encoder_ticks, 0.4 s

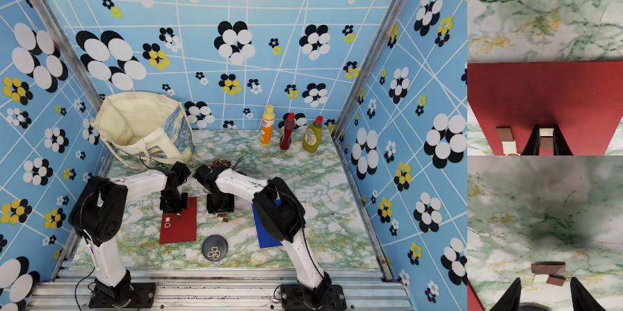R joints 47 126 97 -61 0 43, 289 -2 34, -1 0 -100, 6 -100 -1, 50. L joints -24 109 66 -48 0 -28, 297 175 18, -2 0 -100, 9 -100 0, 13. Camera -120 -60 886, 63 1 -77, 1 -100 -1
2578,3479,3148,1358,2043,2536,50,1776,3283,2804,1501,2053,1728,13

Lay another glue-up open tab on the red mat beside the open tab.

2578,3479,3147,1356,2044,2537,50,1778,3275,2801,1499,2048,1727,9
